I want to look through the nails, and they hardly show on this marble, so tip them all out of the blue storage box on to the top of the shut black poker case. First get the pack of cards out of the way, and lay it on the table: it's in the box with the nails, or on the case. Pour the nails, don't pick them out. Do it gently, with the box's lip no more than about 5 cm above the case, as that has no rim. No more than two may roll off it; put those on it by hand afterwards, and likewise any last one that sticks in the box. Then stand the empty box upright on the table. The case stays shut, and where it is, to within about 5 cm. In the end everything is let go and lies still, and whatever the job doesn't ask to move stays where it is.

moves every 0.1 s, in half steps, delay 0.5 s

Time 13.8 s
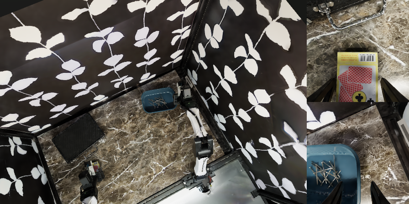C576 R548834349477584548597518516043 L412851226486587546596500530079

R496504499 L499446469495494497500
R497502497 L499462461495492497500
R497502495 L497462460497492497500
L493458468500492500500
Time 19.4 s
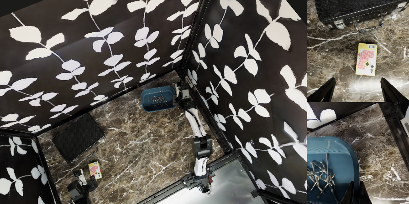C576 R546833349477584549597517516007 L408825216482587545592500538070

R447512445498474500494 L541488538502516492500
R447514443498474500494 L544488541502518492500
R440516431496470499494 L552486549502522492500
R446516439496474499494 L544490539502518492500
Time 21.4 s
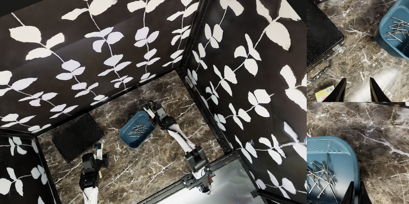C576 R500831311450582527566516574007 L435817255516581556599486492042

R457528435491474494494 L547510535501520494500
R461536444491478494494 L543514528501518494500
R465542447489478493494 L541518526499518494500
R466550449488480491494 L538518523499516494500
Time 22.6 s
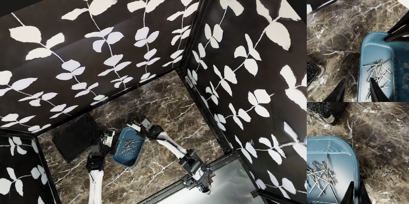C576 R479831291442581510537515592007 L449820273534577555593482468042

R509574477488498489494 L516536493495504497500
R509568477488498489494 L514530493495504497500
R511562480488498489494 L514526491494504499500
R513560478486498489494 L514524491494504499500
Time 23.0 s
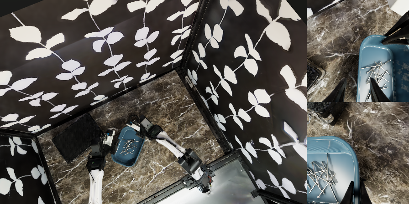C576 R478833291442581510537515592007 L449820275534575556593483467042

R513558478486498489494 L514524491494504499500
R513560478486498489494 L514524491494504499500
R513558478486498489494 L514524491494504499500
R513552478488498489494 L512522491494502499500
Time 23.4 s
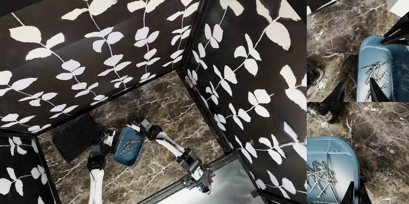C576 R478836291442581510536515592007 L449822275534575556593482467042

R510534484492498492494 L508514494
R505512489 L503504497
R501500494
R503500497
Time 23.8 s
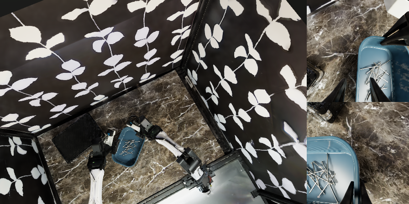C576 R478838291443581509536515592007 L450823275535576556593482466042

hold
hold
hold
hold
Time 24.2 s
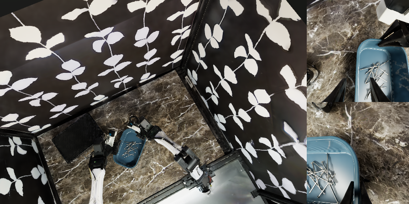C576 R479843289445584505536518591007 L451825274535577554592481466042

hold
R500498502500502500536
R500498502500502500536
R502498502502502500524
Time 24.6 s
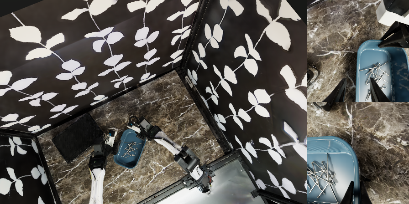C576 R479843288446584504536518591007 L451825274535577554592481466042

R501498504
R501498504
R501498504
R502470509
R505440513
R505432513
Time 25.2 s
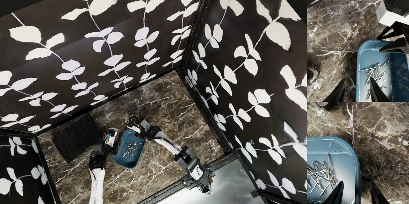C576 R479843288446584504536519591041 L451825274535577554592481466042

R521416523504504501500 L502508500
R541414526504508501500 L504516501500502500500
R556414531502512498500 L506522499
R572432535502516498500 L508528502
R580452535502518500500 L512534501502504500500
R591472531502520498500 L514538503
R576490519498516498500 L511530505
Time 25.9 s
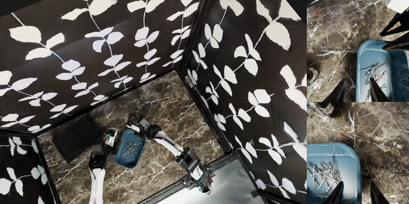C576 R479836289446584504537519591041 L451826273535577554592481466042

R574494519498516498500 L509530506
R577492524500518498500 L509536506
R585490523500520498500 L510542502
R572486525502518500500 L510538502
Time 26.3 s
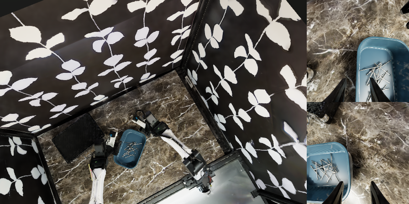C576 R489826295445583510545519587041 L452830273536577553592481466042

R561486520502514500500 L507532504
R552490514502512498500 L507526506
R549492511502510498500 L505526505
R546492513502510498500 L506528501
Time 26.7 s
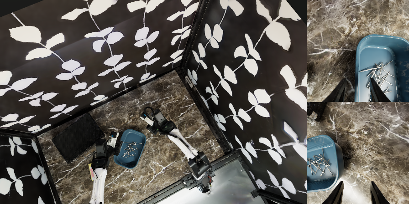C576 R501826298448584514553519582041 L453834273536576554592481465042

R541492511502508500500 L506526501
R535494508502506498500 L504524501
R530494505500504498500 L503522503
R526492504502504500500 L504520501
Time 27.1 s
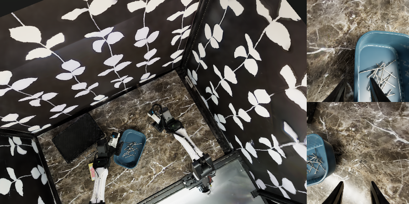C576 R510825302449584519560519577041 L454837272536576554592481464042

R528492504 L504522501
R528492502502504500500 L504522501
R522492503 L504520501
R515492499 L502518498
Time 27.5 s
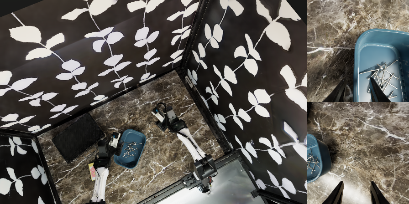C576 R515824304450584522564519574041 L454839272537576554591481464042

R511494498 L502516498
R509494496 L502516500
R509494496 L502514500
R509494496 L502512500
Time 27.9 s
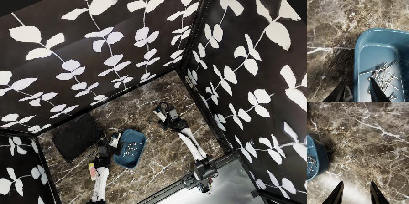C576 R518824305451584523566519573041 L454840273537575554591481464042

R507494497 L500508500
R505496497
hold
hold
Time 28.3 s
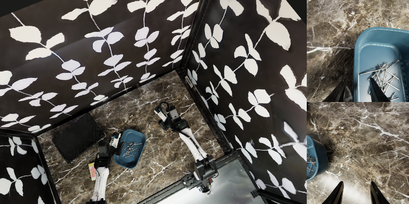C576 R518824305451584524566519572041 L455841272537576554591481464042

hold
hold
hold
hold
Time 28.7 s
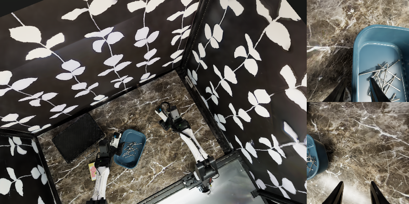C576 R519823305450583524566518573041 L455842272537576553591481464042

L500500500500502500460
L500500500500502500460
L500498500500502498481
L500498500500502498493
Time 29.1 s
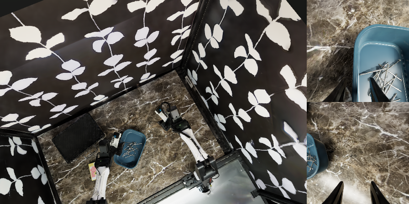C576 R519823305450584524566518573041 L455842272537576553591481464042

L500498500500502498493
L502498500500502498493
L502480500
L504460501
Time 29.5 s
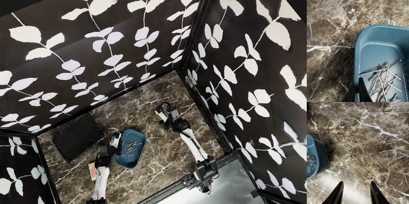C576 R519823305450584524566518573041 L455843272536576553592481464007

L504424501
L503388503
L501354506
L502336502506500499493
L503364495506500499493
L503402488506500499493
L504440482
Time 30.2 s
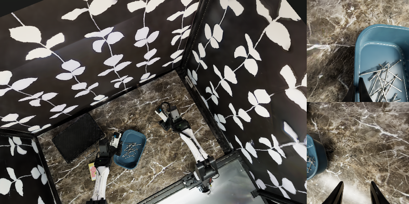C576 R519823305450584524566518573041 L455841272537578551591480464007

L503458486
L502456492506500499493
L503454497509500498493
L502454500511500498493
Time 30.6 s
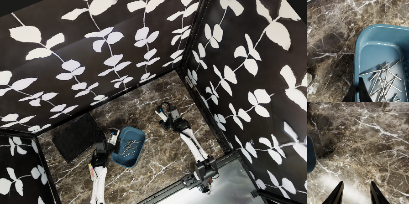C576 R519823305450584524566518573041 L454825275536577552591481464007

L502458502511500498493
L502474502506500499493
L502492502
L501502504
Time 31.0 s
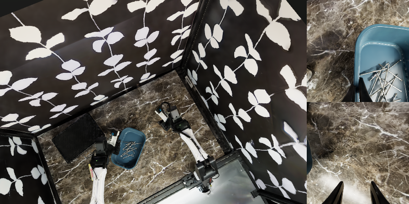C576 R519823305450584524566518573041 L455825273537579549591480465007

L501502504
L501504504
L501504504
L502506502
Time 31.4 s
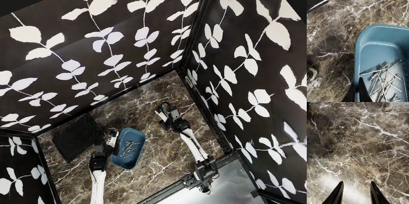C576 R519823305450584524566518573041 L455819272536577553591482464007

L502506502
L502506502
L502506502
L502508500
L500510500
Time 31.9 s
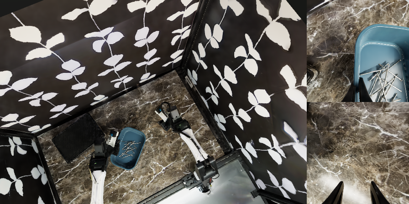C576 R519823305450584524566518573041 L455818273536576553591482464007

L500510500
L500510500
L500508498
L500504498
hold
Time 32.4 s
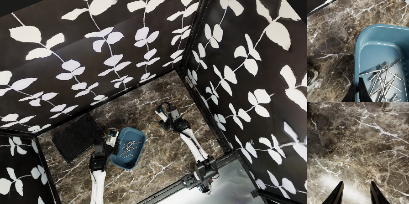C576 R519823305450584524566518573041 L455818273537576554591482463007

hold
L477500495498504510493
L451496489498508520493
L427472496501510533493
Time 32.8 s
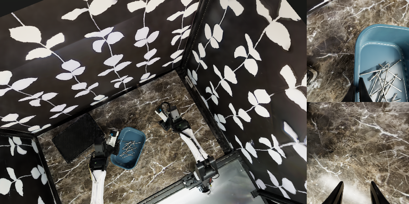C576 R519823305450584524566518573041 L455819273537576553591482463007

L407452501507510543493
L393436512512510548493
L388434514516510549493
L394450517514510546493
L400466514513508544493
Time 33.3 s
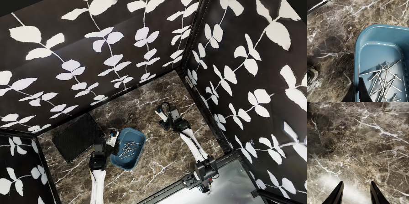C576 R519823305450584524566518573041 L453818273536578552591484461007

L413480515510508539493
L414480517512506538493
L409474520516506538493
L414472519516504537493
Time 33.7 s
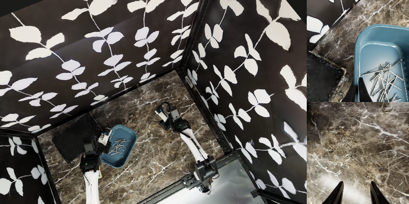C576 R519823305450584524566518573041 L439805277524577559590506456007

L408466524520504537493
L405460530522504540493
L413462530520504537493
L407462530522504538493
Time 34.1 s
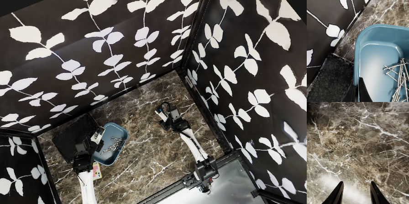C576 R519823305450584524566518573041 L428800280514575564585523454007

L403464529524504540493
L414468526523504536493
L408468526524504538493
L405464530528504541493
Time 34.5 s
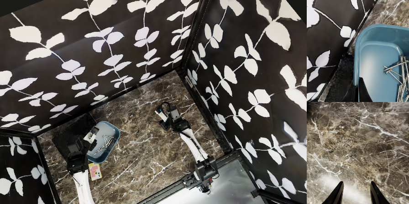C576 R519823305450584524566518573041 L416796283506571570580538453007

L418466526525504536493
L412464527526504539493
L409464529528504541493
L422466527525504534493
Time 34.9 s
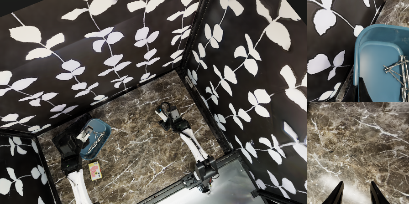C576 R519823305450584524566518573041 L405794286499565576572553455007

L417466524528502539493
L413462523531502542493
L413462521533502544493
L414474515531498544493
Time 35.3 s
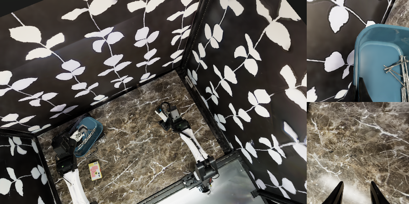C576 R519823305450584524566518573041 L394792289492558581563566459007

L432486509528496541493
L450490505526494539493
L472478498528494539493
L481452492533492542493
